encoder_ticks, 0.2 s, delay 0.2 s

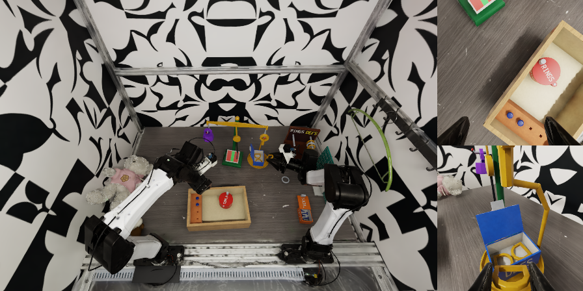R joints -7 108 44 42 -64 -19, 416 -209 128, 53 83 -18, 84 -54 -1, 36. L joints -30 76 70 -58 7 18, 251 127 202, 28 -34 -90, -77 -64 0, 78. Camera -123 63 903, 62 -1 -78, -1 -100 0
1964,3282,2549,2528,1323,1830,36,1708,2911,2848,1388,2132,2258,78

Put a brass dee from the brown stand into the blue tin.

1978,3285,2551,2553,1328,1848,25,1708,2911,2848,1388,2132,2258,78
